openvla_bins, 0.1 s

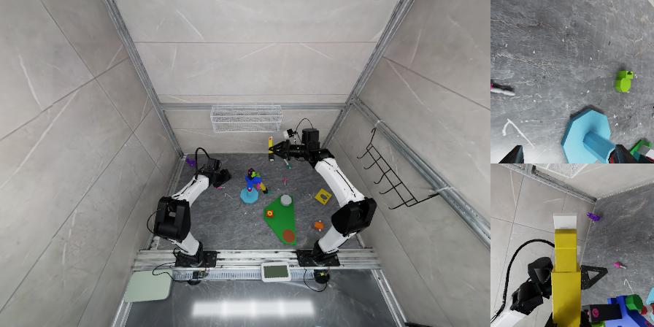R 137 -70 760, -88 -9 46, 40 38 83, 17. L -117 96 922, 35 15 93, 82 -53 -22, 67. Camera 910, 0 -65 -76

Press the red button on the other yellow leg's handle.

124 129 133 122 127 128 0 129 127 127 132 130 131 181
